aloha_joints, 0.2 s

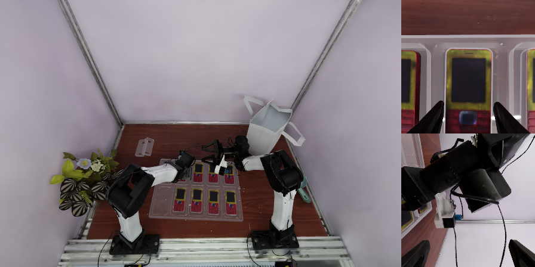R joints 21 115 56 58 -74 -90, 347 -2 181, -7 100 -2, 2 2 100, 94. L joints -35 103 54 -16 -14 -28, 335 115 21, 47 -3 -88, -8 -100 -1, 60. Camera -127 56 903, 65 -5 -76, -4 -100 3
[-0.610, 1.796, 0.941, -0.286, -0.247, -0.485, 0.64, 0.368, 2.005, 0.978, 1.015, -1.288, -1.567, 1.00]

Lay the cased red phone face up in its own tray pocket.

[-0.609, 1.807, 0.945, -0.296, -0.245, -0.487, 0.75, 0.368, 2.005, 0.978, 1.015, -1.288, -1.567, 1.00]
